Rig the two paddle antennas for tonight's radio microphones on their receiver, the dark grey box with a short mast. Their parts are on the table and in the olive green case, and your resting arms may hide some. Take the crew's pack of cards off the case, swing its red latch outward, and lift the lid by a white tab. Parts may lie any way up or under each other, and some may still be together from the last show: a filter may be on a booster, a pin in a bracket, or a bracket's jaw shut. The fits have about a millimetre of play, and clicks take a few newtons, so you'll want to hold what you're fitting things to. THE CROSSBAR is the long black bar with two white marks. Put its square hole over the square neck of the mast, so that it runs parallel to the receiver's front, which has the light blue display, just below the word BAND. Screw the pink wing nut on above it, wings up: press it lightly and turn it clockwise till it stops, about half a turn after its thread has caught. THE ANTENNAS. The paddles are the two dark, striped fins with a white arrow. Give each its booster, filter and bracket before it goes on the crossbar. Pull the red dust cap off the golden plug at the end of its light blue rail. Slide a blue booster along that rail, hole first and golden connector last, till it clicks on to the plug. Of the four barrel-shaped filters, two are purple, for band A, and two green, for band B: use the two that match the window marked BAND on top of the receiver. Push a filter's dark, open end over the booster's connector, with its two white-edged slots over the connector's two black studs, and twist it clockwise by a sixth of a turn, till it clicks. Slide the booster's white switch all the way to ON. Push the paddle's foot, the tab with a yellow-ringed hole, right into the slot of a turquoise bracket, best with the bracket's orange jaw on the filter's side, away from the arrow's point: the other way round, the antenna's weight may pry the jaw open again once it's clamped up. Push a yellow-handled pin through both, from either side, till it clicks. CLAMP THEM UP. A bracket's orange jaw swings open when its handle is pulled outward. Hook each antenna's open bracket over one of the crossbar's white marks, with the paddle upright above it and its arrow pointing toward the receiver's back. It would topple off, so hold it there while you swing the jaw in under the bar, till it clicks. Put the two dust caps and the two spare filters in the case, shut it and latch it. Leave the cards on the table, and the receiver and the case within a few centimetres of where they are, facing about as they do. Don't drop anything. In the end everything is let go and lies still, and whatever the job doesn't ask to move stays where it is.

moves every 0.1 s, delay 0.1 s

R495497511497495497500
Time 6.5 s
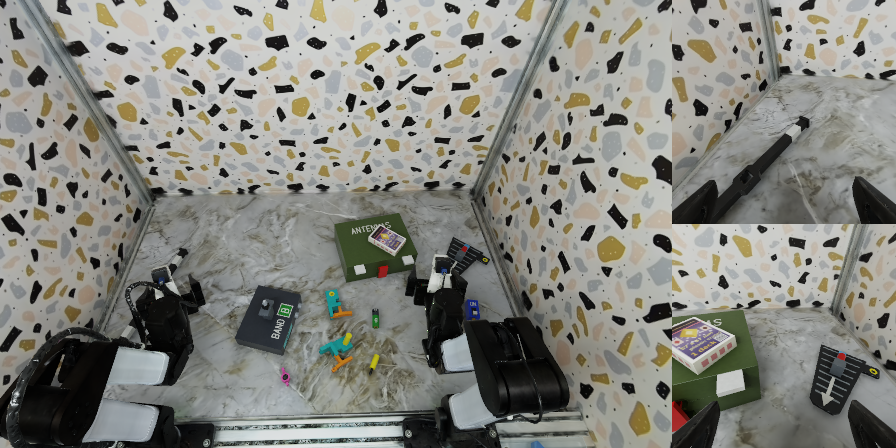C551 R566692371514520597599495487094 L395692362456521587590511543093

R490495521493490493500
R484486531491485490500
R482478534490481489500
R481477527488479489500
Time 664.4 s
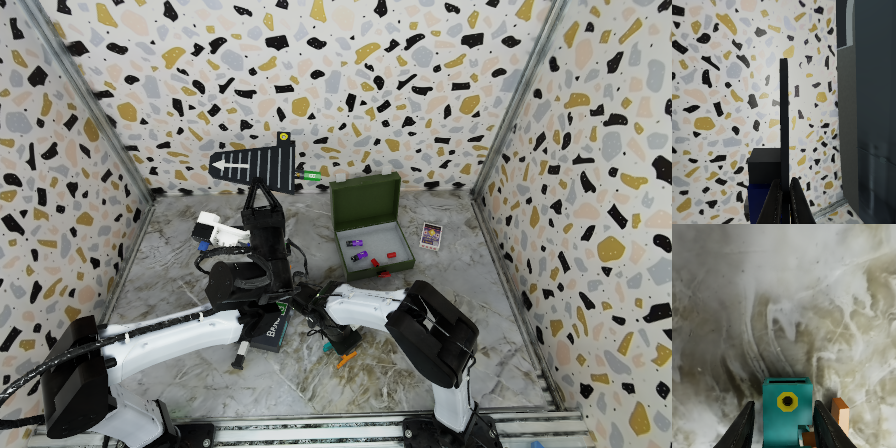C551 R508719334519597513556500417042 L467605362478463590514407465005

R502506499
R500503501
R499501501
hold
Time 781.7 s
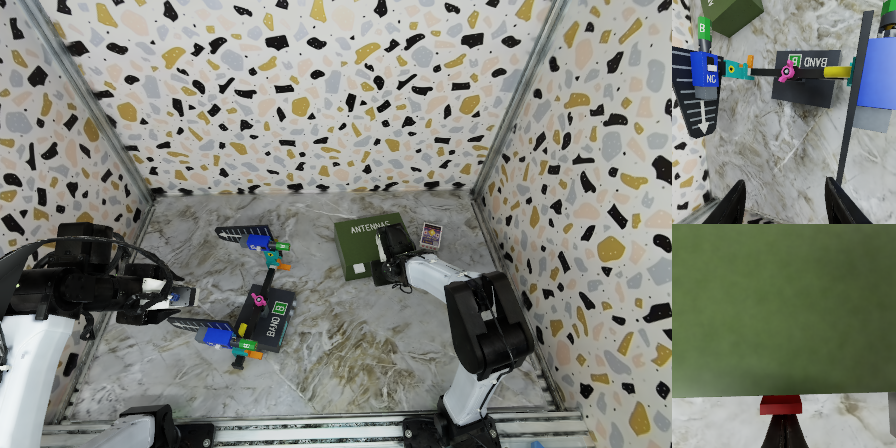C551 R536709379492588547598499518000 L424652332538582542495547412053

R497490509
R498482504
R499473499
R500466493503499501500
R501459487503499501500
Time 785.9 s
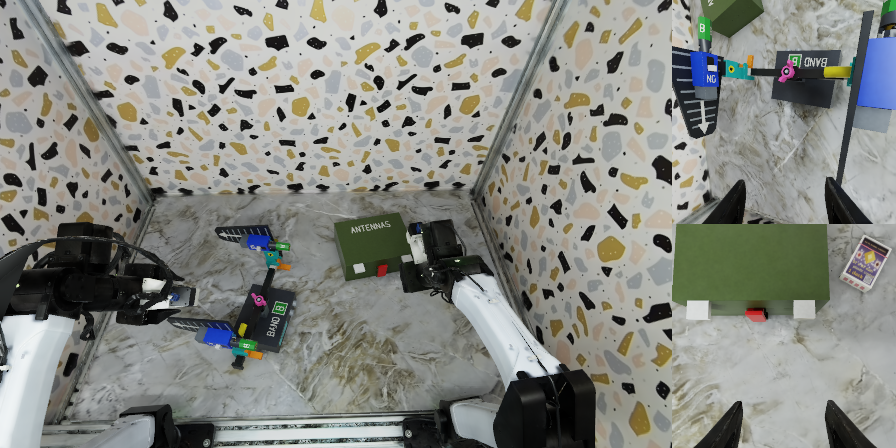C551 R550683360491586550598500519060 L424652332538582542495547412053

hold
hold
hold
hold
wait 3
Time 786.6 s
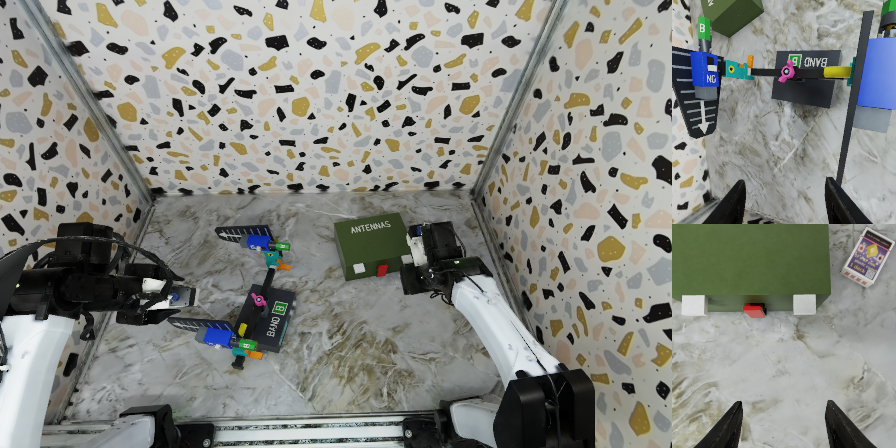C551 R550684360491587549598500519060 L424652332538582542495547412053

hold
hold
hold
hold
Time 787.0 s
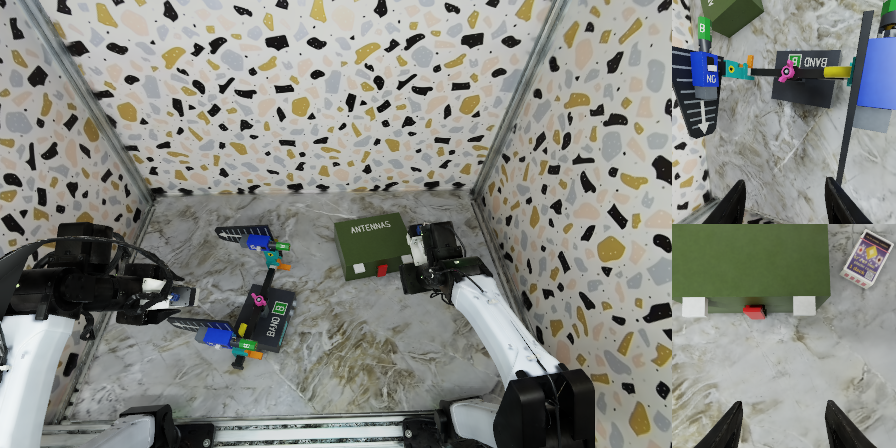C551 R550684360491586549598500519060 L424652332538582542495547412053

hold
hold
hold
hold
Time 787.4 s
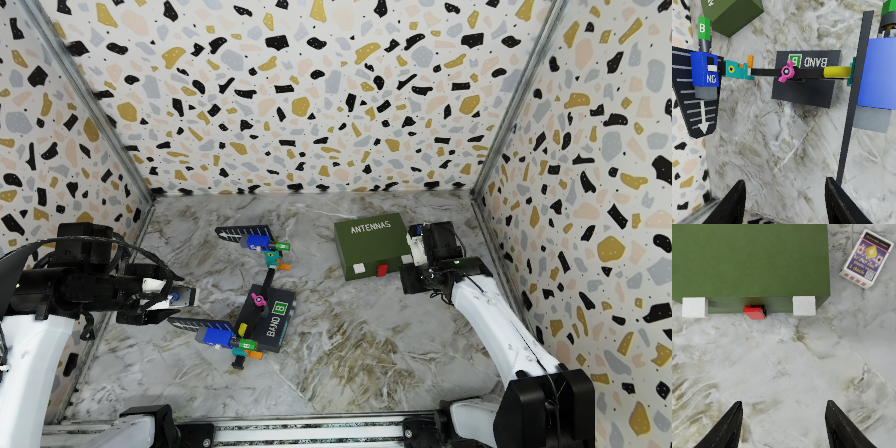C551 R550684360491586549598500519060 L424652332538582542495547412053

done
